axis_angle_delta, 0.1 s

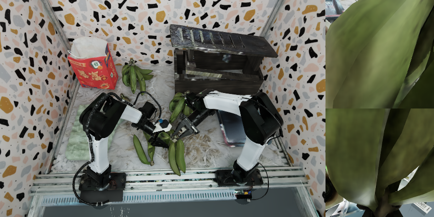R 139 -18 163, -58 77 -26, -68 -64 -37, 21. L 169 1 51, -47 -82 -33, -88 44 17, 65. Camera -179 46 851, 56 -2 -83, -3 -100 0

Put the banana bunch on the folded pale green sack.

right position: 0.7 0.1 0.0; rotation: 0.09 -0.26 -0.96 1.6; gripper: 0.9
left position: 0.4 -0.5 0.5; rotation: -0.70 -0.70 -0.17 3.7; gripper: 5.8
